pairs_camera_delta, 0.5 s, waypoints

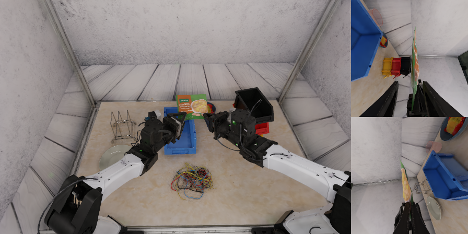R 122 -4 780, -54 -44 72, 13 80 59, 5. L 29 8 785, 62 -52 59, 9 -70 -71, 46. Camera 867, 0 -66 -75

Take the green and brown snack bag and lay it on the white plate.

R: rotation rx=-0.3 ry=+0.2 rz=-0.3 grip=-5 | L: position x=+5 y=-12 z=+1 rotation rx=+0.9 ry=+0.6 rz=-1.6 grip=+1
